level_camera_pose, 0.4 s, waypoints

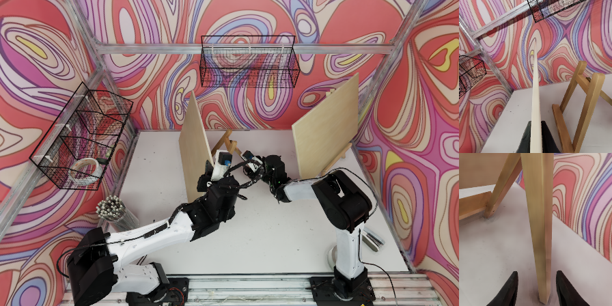R 68 783 594, -57 31 76, 67 -35 65, 42. L -69 588 438, -27 9 96, 90 37 22, 8. Camera 879, -1 77 64, 100 1 0
R517696399443531576567465565042 L483647359473509596590537522008

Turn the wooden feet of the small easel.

L482641359471506596590536525000
